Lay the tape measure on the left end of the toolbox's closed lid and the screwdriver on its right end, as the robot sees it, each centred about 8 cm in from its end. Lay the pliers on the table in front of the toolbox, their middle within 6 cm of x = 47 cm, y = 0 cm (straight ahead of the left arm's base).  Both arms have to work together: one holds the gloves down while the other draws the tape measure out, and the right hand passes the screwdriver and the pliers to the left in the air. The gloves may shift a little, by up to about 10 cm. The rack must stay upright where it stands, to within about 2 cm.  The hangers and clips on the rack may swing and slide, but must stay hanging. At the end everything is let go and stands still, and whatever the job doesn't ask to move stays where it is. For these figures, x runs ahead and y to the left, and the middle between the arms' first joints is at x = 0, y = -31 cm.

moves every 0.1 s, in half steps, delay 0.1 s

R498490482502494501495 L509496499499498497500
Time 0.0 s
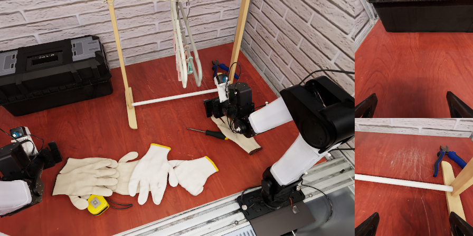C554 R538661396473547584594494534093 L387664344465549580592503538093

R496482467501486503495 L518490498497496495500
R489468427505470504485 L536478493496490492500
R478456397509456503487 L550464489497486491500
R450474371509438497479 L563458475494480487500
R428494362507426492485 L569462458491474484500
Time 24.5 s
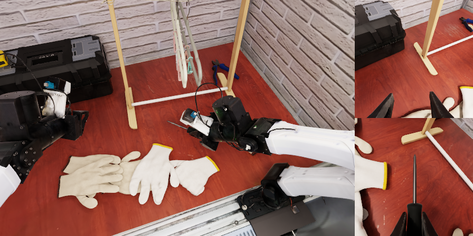C554 R512654353436563544534472590019 L433624350518554582598499479048

R427468484553442494490
R419460483558440496490
R415456482562438498490
R414456479566440499490
R415456478568440500490
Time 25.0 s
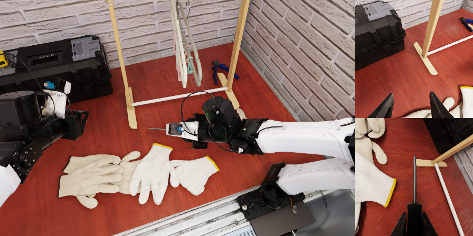C554 R499650350424553538503444583019 L433624350518554582598499479048

R413456475569440502490 L511504493500508500500
R415454476569442502490 L522506486500514500500
R420454475568446504490 L547514467499532502500
R425456473566450505490 L568522449499546504500
R439468475553458505490 L590532427497562503494
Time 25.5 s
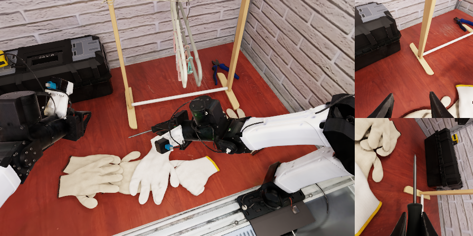C554 R485643347413540529479417552019 L436623349524553581596499472048

R453478478543466504490 L603542414497572503494
R472488484528478503490 L610548412495578503500
R484494484516484501490 L612552411497580501500
R490500486508490501490 L600556441497564501500
R492504487504492499490 L588560471498546499500
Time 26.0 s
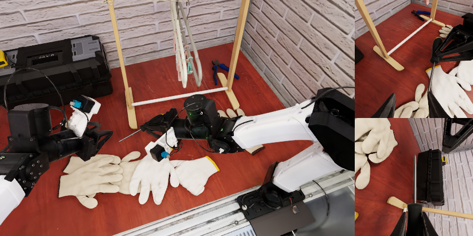C554 R479639346408532524476408530019 L455628336555553564576499435043

R493506489503494499490 L570558500498526499500
R493508489501494498490 L555552519502512501500
R496508492 L539538524504504499500
R498506493 L525528525
R499502496 L509520518
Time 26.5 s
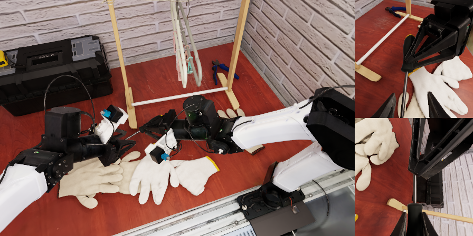C554 R478639345408532522475407528019 L469637336566554553564497423043

L499516508
L496514501
L495518496
L496520494
L496520492
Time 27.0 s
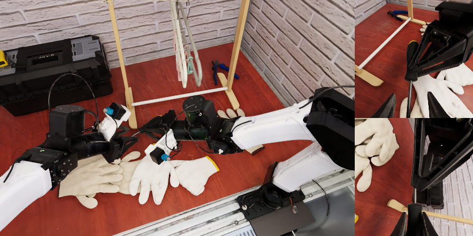C554 R478639344408532521474407528019 L470637339565552555565499424043

L496518494
L497510497
L499502497
hold
hold
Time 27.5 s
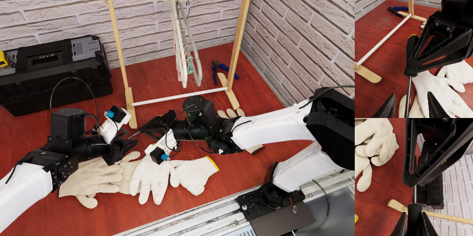C554 R478639344408532521474407528019 L469639338564554554565498424043

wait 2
L497498503500500500487
L496498507500500500487
L496498507500500500463
L496498505500500500470
L499498504500502500489
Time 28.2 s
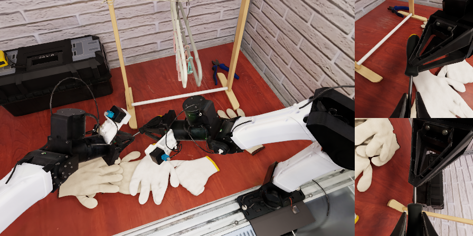C554 R478639344408532521474408528019 L469639338564554555566499425012

L498498506
L498498506
L498498506
R499500502500500500523 L499498504
R499498502500500500523 L501496504
R499498502502500501520 L499496504
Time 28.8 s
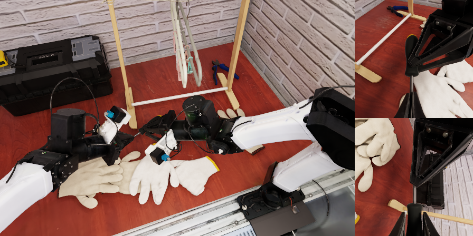C554 R478640344408533521474408528022 L469640338565554554565498424004

L499490504
L499488504
L501488504
L502492501
R518494498 L502494501
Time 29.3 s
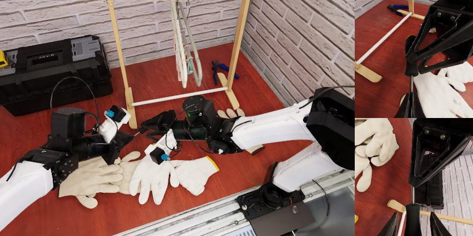C554 R478639344408532521474407528041 L469640339564555554565498424005

R536488493
R577490503494506500500
R613506509487508496500
R635542539469518492500
R631568555456522492500
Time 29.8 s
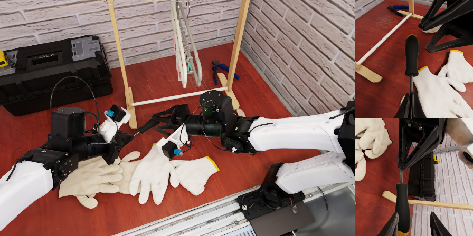C554 R489632347407526527481406528041 L469640339564554554565498424005

R629588562443526493500 L486492510500492500496
R626594557437528500500 L470486520500486500496
R626582553437530506500 L433470536497468501496
R621574549439530511500 L404460548494454504496
R618568550437532517500 L379450558492442504496
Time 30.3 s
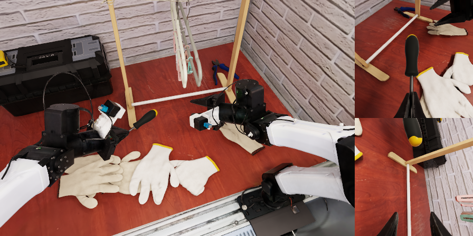C554 R516641368417534544494416554041 L463636343560554559571498429005

R616562552436534521500 L369448563490436505496
R613542559436536527500 L371452575491436503496
R610524569439538532500 L378460588489436502496
R608516574437538538500 L391472605487442500496
R607520572433540543500 L398478614487446500496
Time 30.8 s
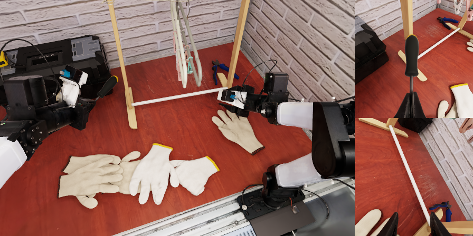C554 R543648386429542557525439575041 L441621359535554577591501459005

R600524572429542542500 L412482624490452499496
R597530571427546541500 L422484632492456497496
R585536573427552536500 L430494639492458497496
R578544575425556529500 L431504641494458498496
R559552587425552517500 L426518640494454498496
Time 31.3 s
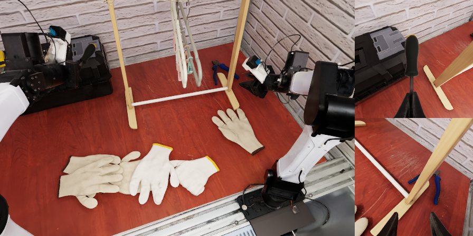C554 R565648409439548563558473577041 L427613388516554583598500482005

R546556602428546507500 L422528636494452500496
R512564601435528497500 L430548620492458499496
R479574588440512490500 L441564607490464499496
R452582562443498487500 L458580574487474500496
R443586544448492485500 L468586557485480499496
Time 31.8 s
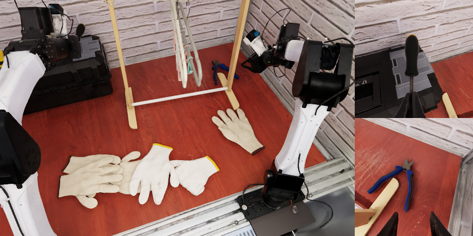C554 R570652438452565559572491569041 L416615415499553585600499501005

R455580514454492487500 L478580533485486499496
R467574493460492488500 L482566523487488500496
R484560471467494491500 L485548512492490499496
R494546466474496495500 L487532506494490500496
R499538466480498497500 L488526504496490501496
